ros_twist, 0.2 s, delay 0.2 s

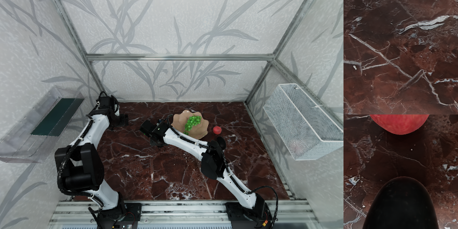R 350 127 64, 39 3 -92, 0 -100 -4, 54. L 429 371 147, 49 8 -87, 16 -99 0, 81. Camera -50 60 798, 64 0 -77, 0 -100 0

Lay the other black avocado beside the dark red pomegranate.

right_twist: {linear: {x: -0.001, y: 0.000, z: 0.001}, angular: {x: 0.01, y: 0.00, z: 0.01}}
right_gripper: {position: 0.038}
left_twist: {linear: {x: 0.000, y: 0.000, z: 0.000}, angular: {x: -0.01, y: -0.02, z: 0.02}}
left_gripper: {position: 0.082}
